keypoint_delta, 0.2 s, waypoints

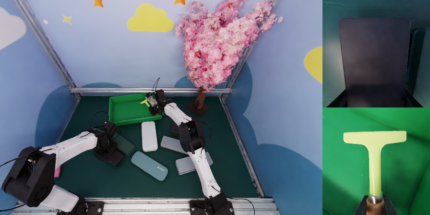R -56 765 632, -44 77 47, 76 3 65, 22. L -300 775 323, -18 97 15, 53 -3 85, 68. Camera 808, 1 76 65, 100 -1 0

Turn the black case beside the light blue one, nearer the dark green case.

R496491503516493529483490499 L497507496478501480501495509
